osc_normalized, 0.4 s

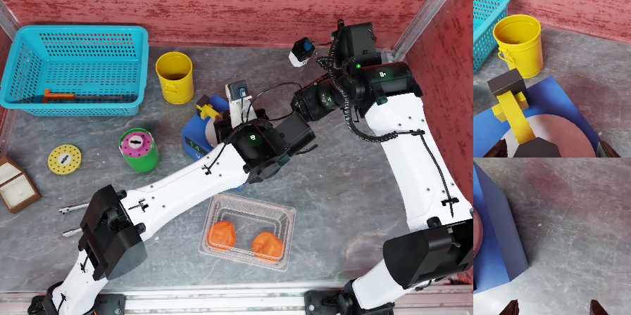R 413 -186 234, 42 28 -86, 56 -83 1, 44. L 388 -33 199, 81 29 -51, 33 -94 0, 59. Camera 13 2 851, 39 -6 -92, -2 -100 6

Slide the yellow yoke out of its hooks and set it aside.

[0.000, 0.000, 0.000, 0.000, 0.000, 0.000, -0.01, -0.112, -0.011, 0.198, -0.002, -0.004, 0.012, -0.33]
